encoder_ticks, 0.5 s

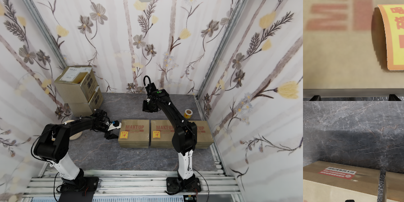R joints 25 114 115 -68 -10 26, 403 -74 204, 26 33 -91, 7 -95 -32, 0. L joints -9 100 56 -31 51 71, 299 120 73, 0 -79 -62, -100 0 0, 69. Camera -111 -86 883, 67 -2 -75, 0 -100 3
2336,3342,3354,1270,1930,2347,0,1940,3190,2680,1701,2628,2858,69

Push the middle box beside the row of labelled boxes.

2335,3340,3354,1272,1930,2346,56,1988,3181,2703,1609,2639,2935,70
